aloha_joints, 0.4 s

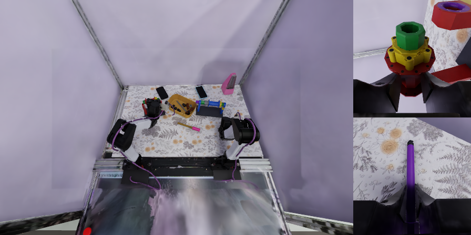R joints -1 101 17 52 49 24, 308 -427 18, 55 -76 -34, -81 -59 1, 15. L joints -25 95 44 31 -34 78, 440 238 164, 95 18 -27, -26 -6 -96, 34. Camera -174 11 958, 51 2 -86, 1 -100 -2
[-0.433, 1.658, 0.772, 0.544, -0.595, 1.365, 0.39, -0.018, 1.755, 0.303, 0.906, 0.856, 0.422, 0.17]

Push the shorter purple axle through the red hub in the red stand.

[-0.433, 1.658, 0.772, 0.542, -0.595, 1.365, 0.00, -0.002, 1.537, 0.329, 0.678, 0.845, 0.404, 0.00]
